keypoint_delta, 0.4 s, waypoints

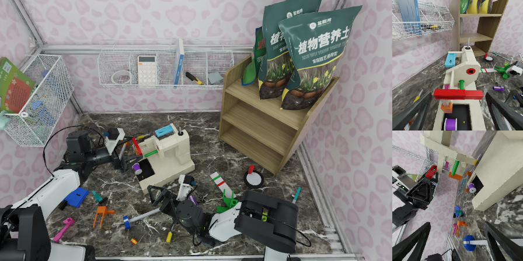R -144 750 343, -72 15 68, 32 94 14, 94. L -233 669 480, 83 26 49, 51 1 -86, 93. Camera 879, -1 77 64, 100 1 0

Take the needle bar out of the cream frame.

R500500500500501500500501500 L500502499502500496498502504
